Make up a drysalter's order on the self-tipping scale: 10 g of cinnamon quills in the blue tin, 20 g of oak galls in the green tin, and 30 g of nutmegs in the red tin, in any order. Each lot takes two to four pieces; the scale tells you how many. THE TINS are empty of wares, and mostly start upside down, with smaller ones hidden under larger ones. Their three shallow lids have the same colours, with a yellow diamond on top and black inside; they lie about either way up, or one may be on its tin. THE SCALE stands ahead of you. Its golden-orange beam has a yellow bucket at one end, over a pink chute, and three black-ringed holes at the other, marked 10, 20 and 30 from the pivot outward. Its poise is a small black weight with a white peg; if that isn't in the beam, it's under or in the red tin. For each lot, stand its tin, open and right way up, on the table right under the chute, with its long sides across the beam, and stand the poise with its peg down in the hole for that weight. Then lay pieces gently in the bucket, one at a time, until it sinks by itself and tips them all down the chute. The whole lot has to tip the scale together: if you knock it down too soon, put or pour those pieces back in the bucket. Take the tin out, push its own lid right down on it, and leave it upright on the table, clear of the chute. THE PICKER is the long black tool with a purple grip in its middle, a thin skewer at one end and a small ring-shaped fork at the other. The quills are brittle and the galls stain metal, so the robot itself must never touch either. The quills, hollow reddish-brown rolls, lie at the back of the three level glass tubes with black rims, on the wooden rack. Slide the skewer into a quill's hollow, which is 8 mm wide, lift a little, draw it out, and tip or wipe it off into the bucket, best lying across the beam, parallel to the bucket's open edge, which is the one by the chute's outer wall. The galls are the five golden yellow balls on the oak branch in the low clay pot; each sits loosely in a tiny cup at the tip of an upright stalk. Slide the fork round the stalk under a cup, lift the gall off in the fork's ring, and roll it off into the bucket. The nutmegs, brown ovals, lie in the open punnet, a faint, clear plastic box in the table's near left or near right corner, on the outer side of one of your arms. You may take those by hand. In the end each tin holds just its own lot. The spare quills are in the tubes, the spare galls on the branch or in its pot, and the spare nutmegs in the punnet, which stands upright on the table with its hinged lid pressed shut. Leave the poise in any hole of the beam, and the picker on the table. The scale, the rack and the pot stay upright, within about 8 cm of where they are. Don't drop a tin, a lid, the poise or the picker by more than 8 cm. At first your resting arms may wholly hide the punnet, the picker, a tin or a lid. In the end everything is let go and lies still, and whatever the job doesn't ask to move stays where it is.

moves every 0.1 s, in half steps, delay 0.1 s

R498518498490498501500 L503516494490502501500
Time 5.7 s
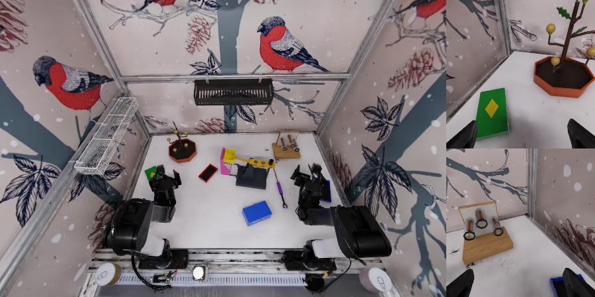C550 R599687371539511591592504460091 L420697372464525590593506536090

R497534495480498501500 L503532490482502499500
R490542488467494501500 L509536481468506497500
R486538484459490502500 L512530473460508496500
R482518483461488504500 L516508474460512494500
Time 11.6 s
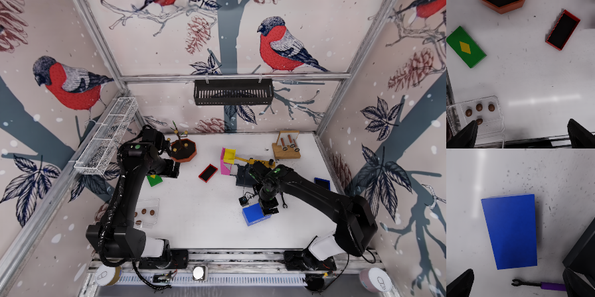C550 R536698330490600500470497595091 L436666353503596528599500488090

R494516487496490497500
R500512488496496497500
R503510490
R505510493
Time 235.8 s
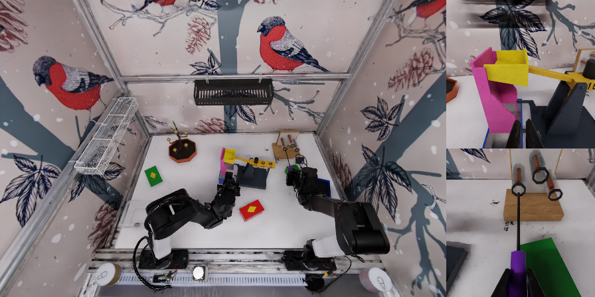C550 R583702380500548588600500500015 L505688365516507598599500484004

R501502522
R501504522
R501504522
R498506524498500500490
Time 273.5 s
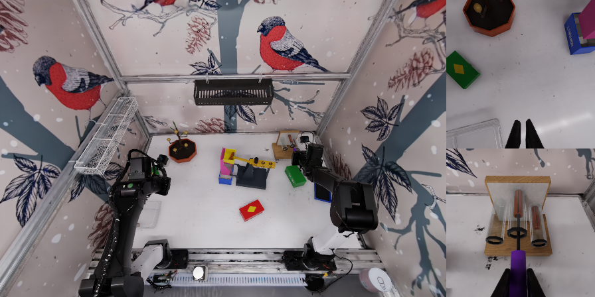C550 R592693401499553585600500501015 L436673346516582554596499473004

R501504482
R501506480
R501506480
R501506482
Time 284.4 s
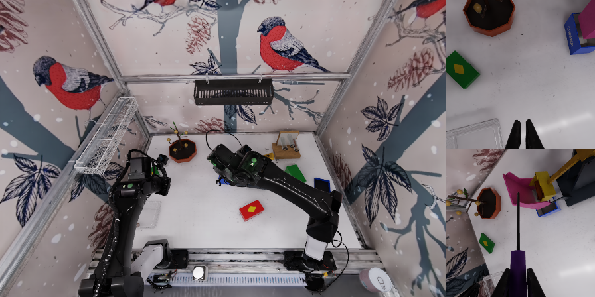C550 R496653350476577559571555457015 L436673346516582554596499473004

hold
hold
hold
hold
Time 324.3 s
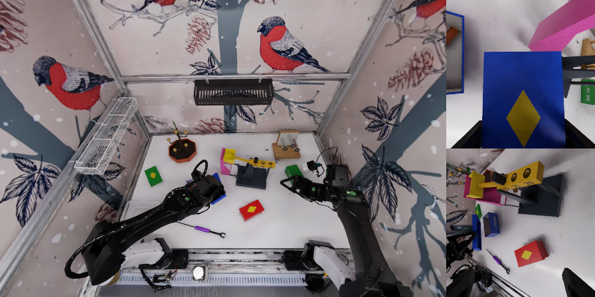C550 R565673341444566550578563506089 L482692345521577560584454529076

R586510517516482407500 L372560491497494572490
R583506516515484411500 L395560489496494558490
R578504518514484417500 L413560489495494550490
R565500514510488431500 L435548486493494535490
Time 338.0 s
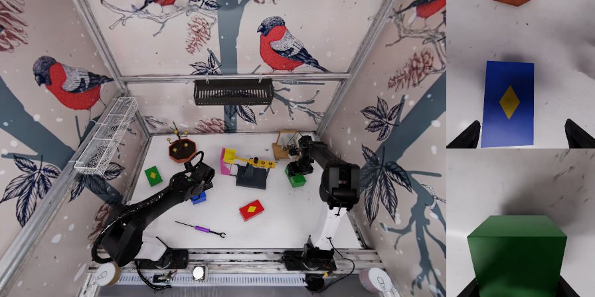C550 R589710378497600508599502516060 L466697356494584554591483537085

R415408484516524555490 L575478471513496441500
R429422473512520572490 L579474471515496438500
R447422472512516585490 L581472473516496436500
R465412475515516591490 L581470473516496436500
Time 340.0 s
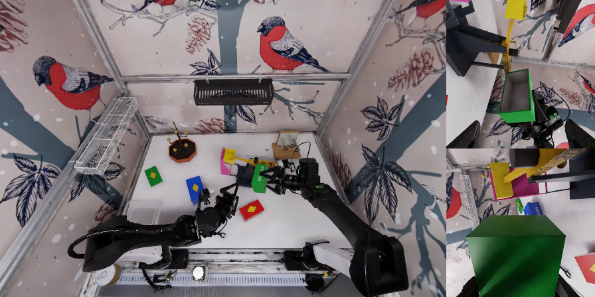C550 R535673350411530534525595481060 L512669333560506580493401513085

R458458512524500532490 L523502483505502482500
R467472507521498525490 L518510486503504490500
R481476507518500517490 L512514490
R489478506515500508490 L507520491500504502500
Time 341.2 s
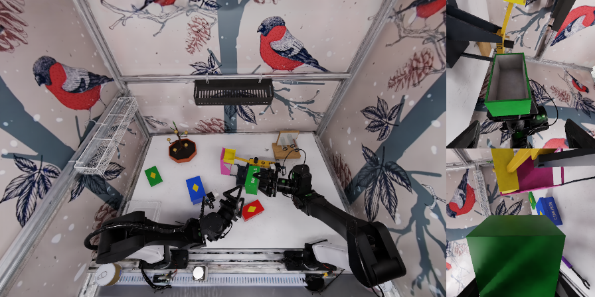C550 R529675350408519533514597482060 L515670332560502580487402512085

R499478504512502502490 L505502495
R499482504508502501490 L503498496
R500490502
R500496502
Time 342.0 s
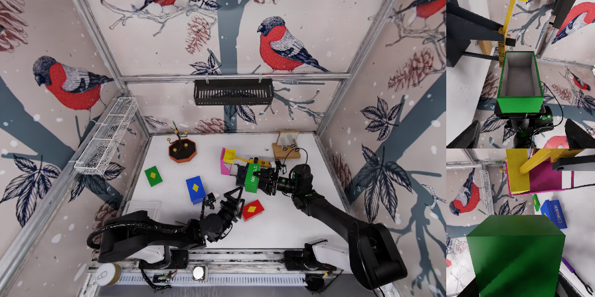C550 R529672350408516535513598487060 L516671331561501579487401511085

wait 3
L502498502500502500500
L505496505
L517496521500504498500
L527498534
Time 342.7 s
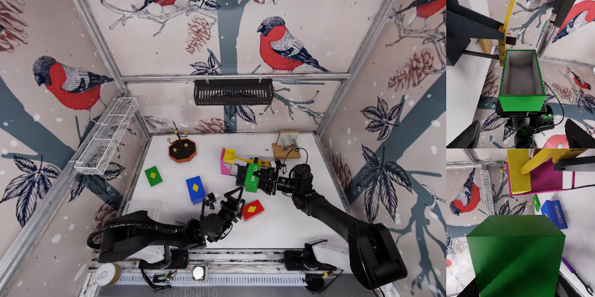C550 R529672350408516535513598488060 L517671330563502578488401512085

L530494541
L531480539503502494500
L528472532503502492500
L527474534503500492500
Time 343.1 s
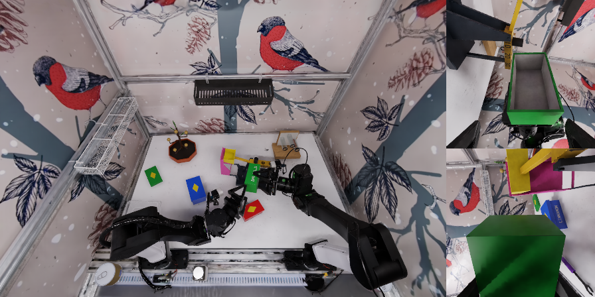C550 R529672350408517535513598487060 L520674336563504578490401513085

L525478534503498494500
L523480534503498494500
L516478529503498494500
L511478524503498494500
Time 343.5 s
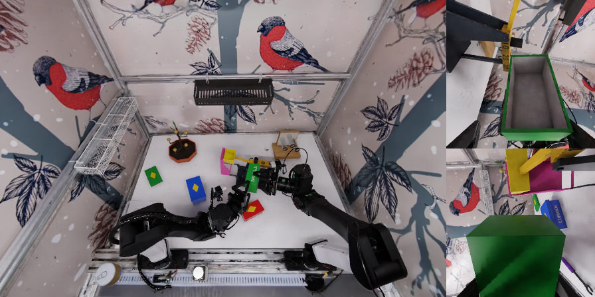C550 R529672350408517535513598487060 L524674340563504578491401513085

L508478517503498494500
L506478513503498494500
L504480511503498494500
L504478511503498494500
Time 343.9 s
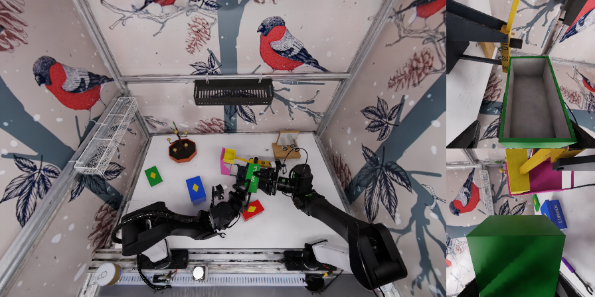C550 R529672350408517535513598487060 L524674341563504578490401512085

L504478511501498494500
L503478510501498494500
L503482510
L499492506
hold
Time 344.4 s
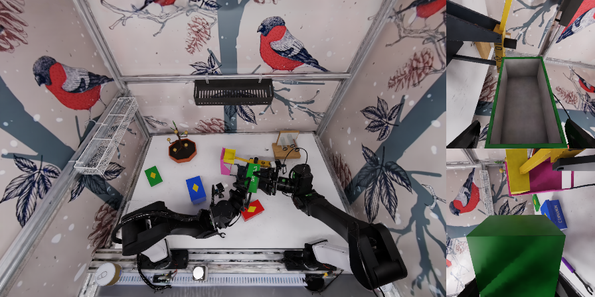C550 R529672350408517535513598487060 L525671342562501578488401511085

hold
hold
hold
hold
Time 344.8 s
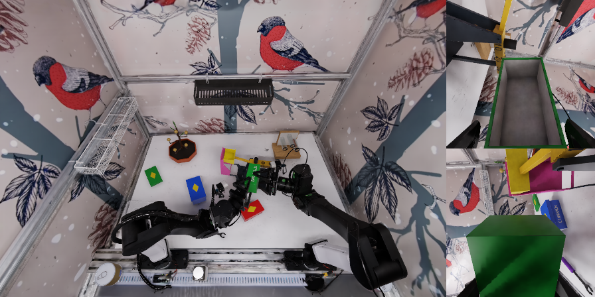C550 R529672350408517535513598487060 L525672342562502578489401512085

hold
L500496500500500498468
L500496500500500498468
L500496500502500498483
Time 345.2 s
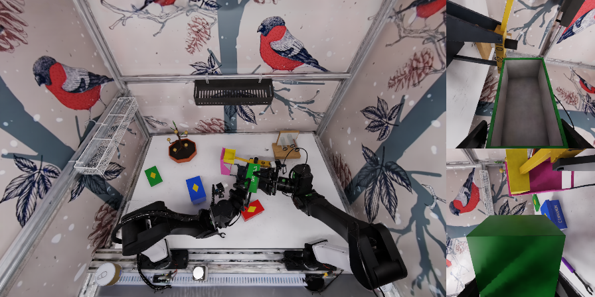C550 R529672350408517535513598487060 L525672342562502578488401512061

L500498500500500500493
L500498500500500500493
L500498500500500500493
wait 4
R500500500500500500525
R500500500500500500525
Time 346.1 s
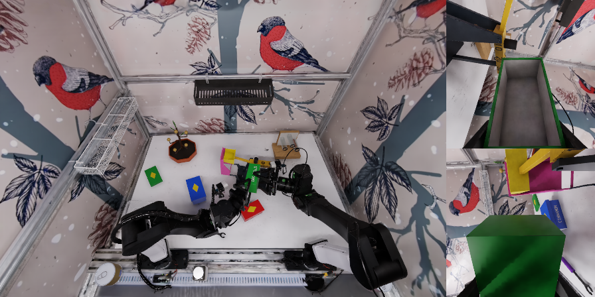C550 R529672350408517535513598487067 L525672342562503578489401512061

R501502496498498500518
R499508492496496499500 L500492500
R517512478494492497500 L498492500
R533518466490490497500 L498492502503498496490
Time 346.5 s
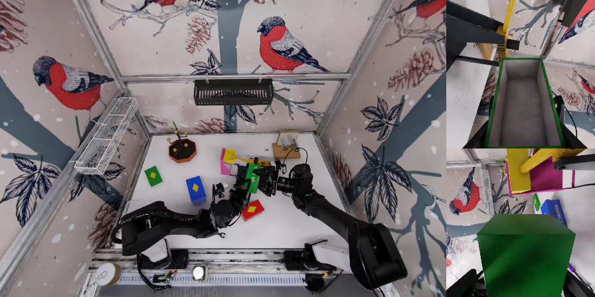C550 R528672350407516533513598487084 L525672342562504578490401513061

R561518458491492493500 L491494491502498498490
R574522450492494489500 L485496480504498501490
R569530456497498479500 L472510470508498515490
R558534462500498470500 L461532466511496532490
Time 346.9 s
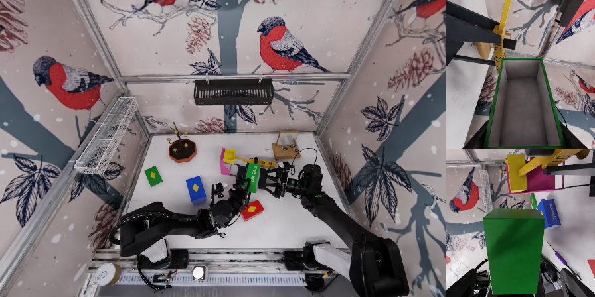C550 R540671347409520536517598489084 L523670341562502578488401511061

R547538468504498458500 L452560481516494557490
R545542472505498450500 L448580498521492576490
R551546471509496439500 L445594514525490591490
R559548470510496429500 L447602518528490597490
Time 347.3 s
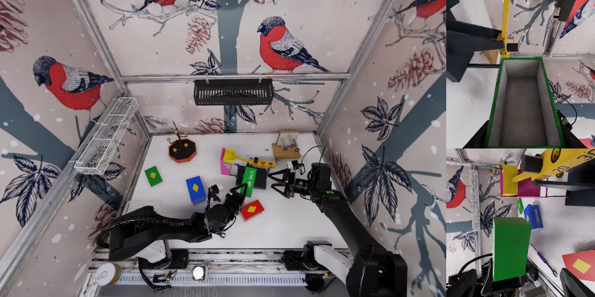C550 R547672346415535539537593499084 L518676338561509579513401502061

R573546474512494419500 L444602524528488599490
R581546473511492413500 L442602524528490601490
R590544477509492408500 L436606521525490603490
R596542478508492406500 L431610518525490605490
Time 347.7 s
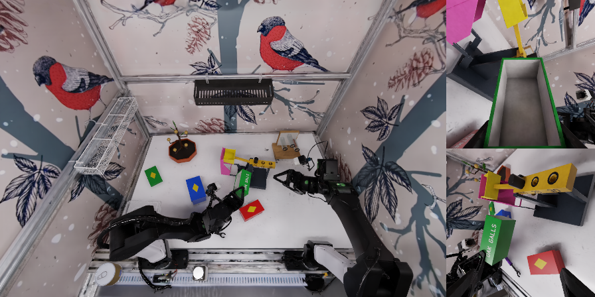C550 R558671347433558546570571512084 L512685342552520583551415489061

R600536480508492406500 L423608515523490606490
R602530483507492408500 L420602510523492606490
R598524482507494412500 L418594510521492606490
R591520483508494418500 L418588510521494606490
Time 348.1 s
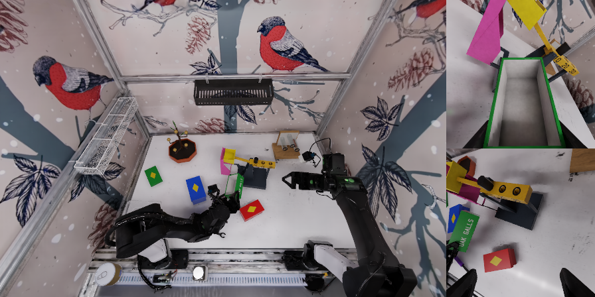C550 R571672348461576552592533521084 L504697344539530587582446482061

R576514481506496432500 L427578514518492600490
R561508481504496444500 L433570516515492591490
R541508482499498464500 L452564521512492570490
R525510483495498477500 L468556528511492552490
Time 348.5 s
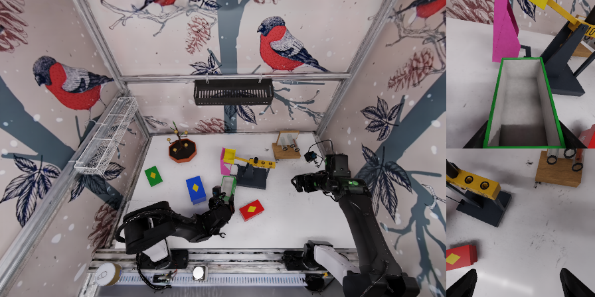C550 R580672348482580558597504524084 L498706346525536590596484479061

R511512483494500487500 L478556525507492533490
R505512482493500495500 L487550520506492517490
R501512482492500497500 L484540512503492510490
R501512482492500499500 L481532505501492510490
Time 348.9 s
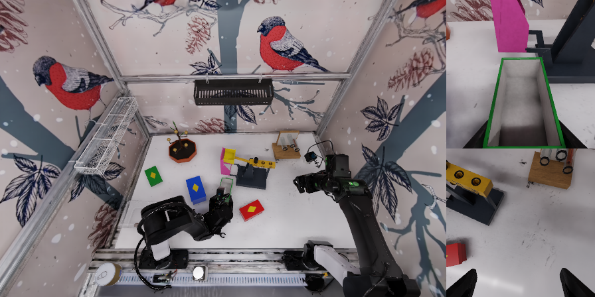C550 R581672348486580558597499525084 L496714349520538590598496480061

R500512484492502499500 L481518503503494508490
R500512486492502499500 L482514501503494508490
R500512486492502499500 L482516501501494510490
R497510490494500501500 L480516499501494510490
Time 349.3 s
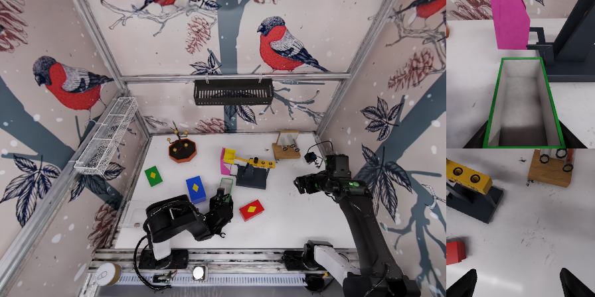C550 R582672347486581557597499525084 L497715349520538590598496480061

R499508492 L480516499501494510490
R499506496 L480518499501494510490
R498504498 L482516499501494510490
L484512500501496508490
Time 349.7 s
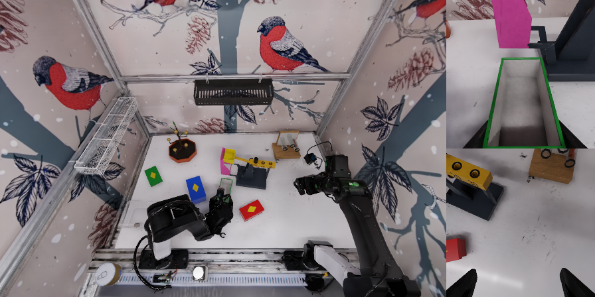C550 R582673346486582555597499525084 L495716349518538591598498481061

L488506498
L492504499
L494504497
L496504497
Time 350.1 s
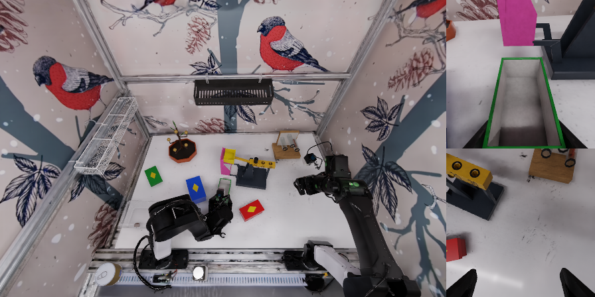C550 R582673346486582555597499525084 L494716349516538591598500482061

hold
hold
hold
hold
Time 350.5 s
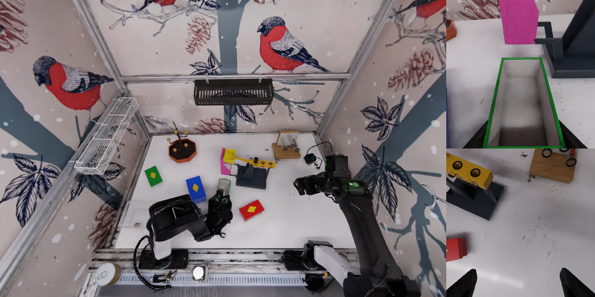C550 R581673346486582555597500525084 L494717349516538591598501482061

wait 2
L504500503
L505498505
L508500515
L510500526500502500490
L517500535
L523498536500508498490
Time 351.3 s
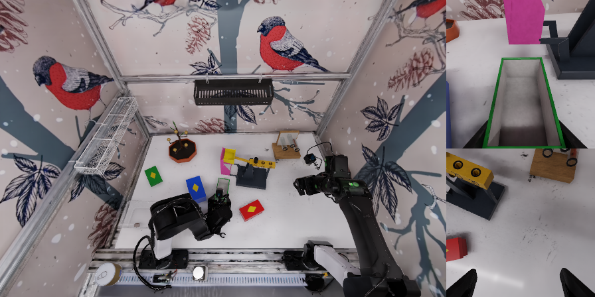C550 R581673346486582555597500525084 L493717352513538592599502485061

L528498541498510498490
L528498543498510500490
L531500551498510500490
L530500555498510500490
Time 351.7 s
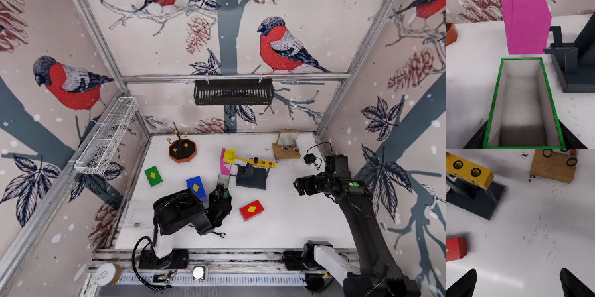C550 R581673346486582555597500525084 L494717359513538592599502485061

L530500557496510499490
L528500559496508499490
L528502557496508499490
L526502556498508500490
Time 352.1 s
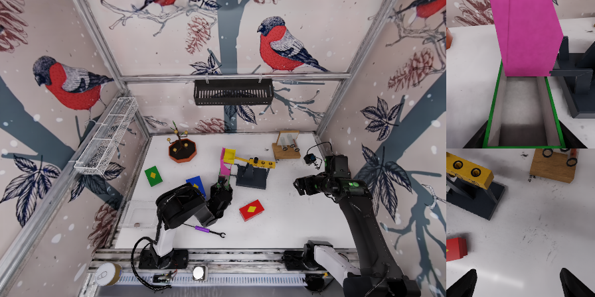C550 R581673346486582555597500525084 L496717369513537592599502485061

L524500546498506498490
L521498537
L519498521498506498490
L519498511498506498490
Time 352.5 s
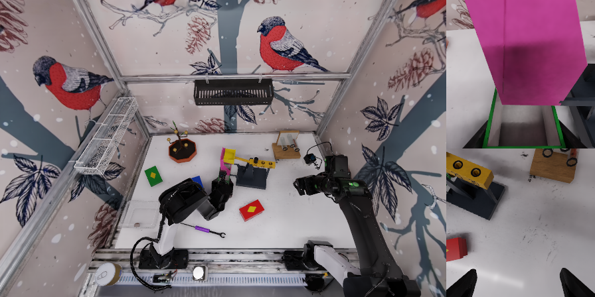C550 R581673346486582555597500525084 L496717375513537592599501486061

L518500505498506498490
L518498505498506498490
L518498505498506498490
L518498505498506498490
L516498504
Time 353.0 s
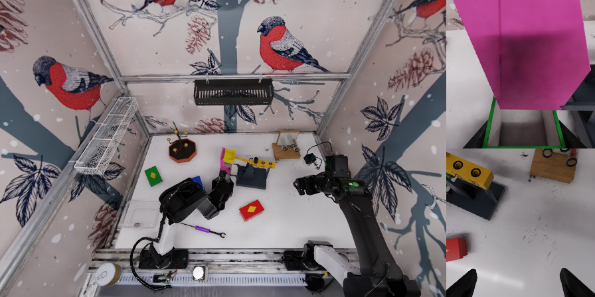C550 R581673346486582555597500525084 L497717376514537592599501485061

L510500501
L504500501
hold
hold
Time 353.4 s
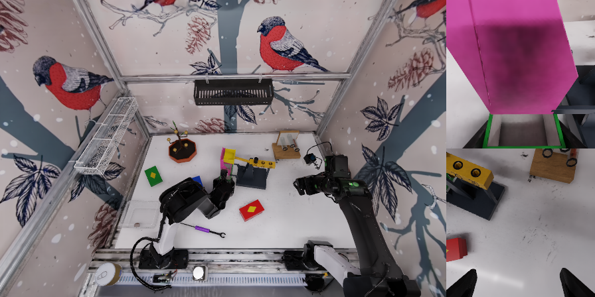C550 R581673346486582555597500525084 L498718376515538591599500483061

hold
hold
R502500500500506500460 L500498500500500500515
R504500503498510500460 L500498500500500500515
R489500517494516499473 L498498500500498500511
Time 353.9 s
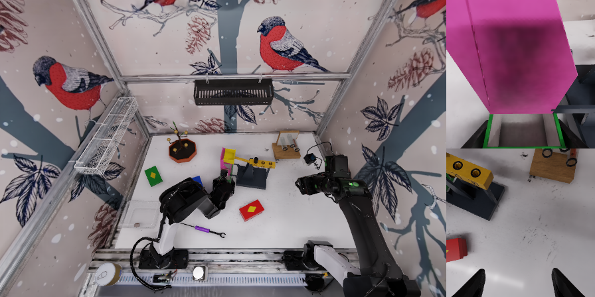C550 R581673346486582555597500524046 L499717376516538591599500483074

R473498530490518499494 L496500497
R438492554484518496500 L493494479500496500500
R417480573482520495500 L487490462
R393478579479516493500 L483474439506494499500
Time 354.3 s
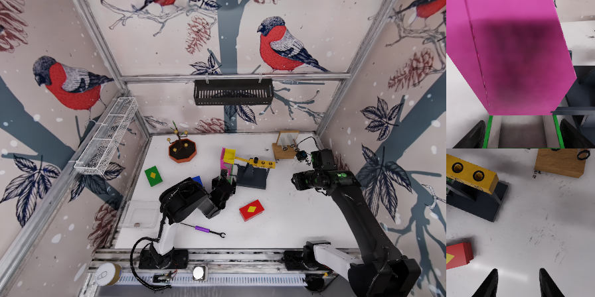C550 R570674353487587547597502523040 L498717375515538591599501484074

R388486577475516492500 L483456425510492497500
R391490569475514490500 L497426439523494495500
R396490564475512488500 L506402460531494492500
R413488554483510489500 L516382486540496492460
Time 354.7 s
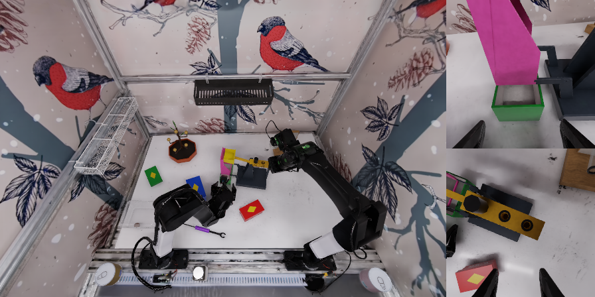C550 R548673368490592537598502522040 L499710365516532593598502482074

R427490544487508490500 L523370497544496492460
R456492526493504493500 L522384501539498494460
R473490518497502493500 L524398502533498493472
R495494503497502493500 L518426501524498491481
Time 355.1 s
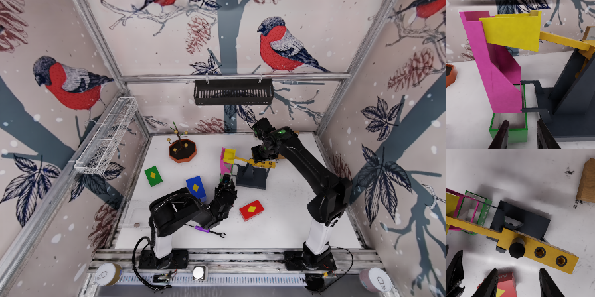C550 R536672377490594534598502521040 L503696365517514597598503482011

R502496498497502493500 L512448500515498492500
R505498493497502493500 L505468497509500493500
R505500493497502493500 L503478496505500495500
R505500495499502494500 L501482496
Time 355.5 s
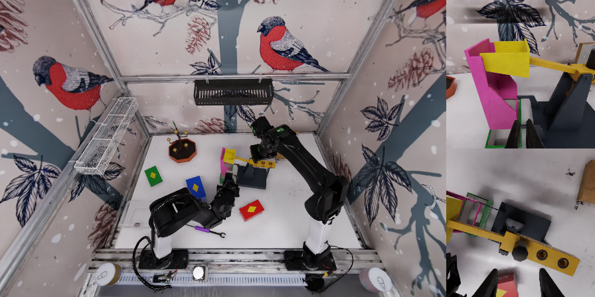C550 R536671377491594534598502521040 L505691366517509598598502483005

R505498497499502494500 L501484496
R505498497 L501484496
L501486496
R502502498 L501488496
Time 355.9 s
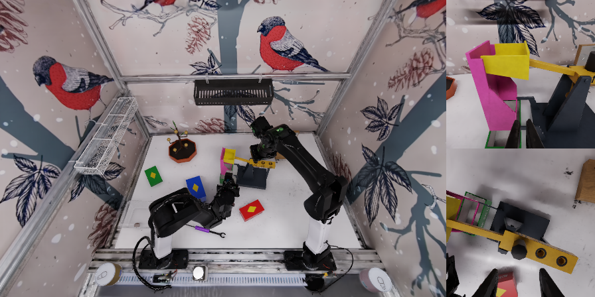C550 R536671377493594533598500520040 L505690365517508598598501482005

R502500498 L500494498
R500500500
hold
hold
